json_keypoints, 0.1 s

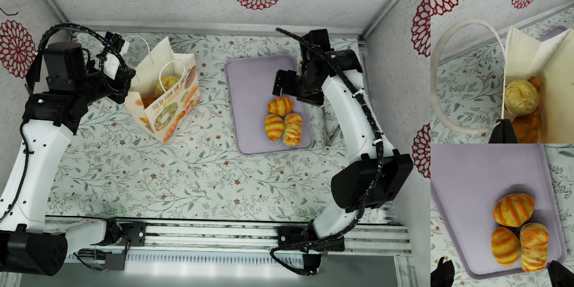R 411 -224 170, 23 9 -97, -17 -98 -13, 92. L 401 221 274, 69 -41 -60, -52 -85 -2, 2. Camera 35 1 874, 29 0 -96, 2 -100 1
{"right": {"points": [383.5, -234.4, 285.9, 421.1, -168.9, 177.2, 401.5, -278.1, 162.2]}, "left": {"points": [319.1, 270.5, 346.7, 395.7, 212.3, 274.3, 407.0, 230.6, 274.6]}}

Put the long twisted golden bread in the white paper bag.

{"right": {"points": [382.6, -250.3, 252.8, 403.3, -192.3, 135.5, 375.2, -301.0, 130.6]}, "left": {"points": [318.8, 270.2, 346.5, 395.8, 212.7, 274.0, 406.3, 229.7, 274.4]}}
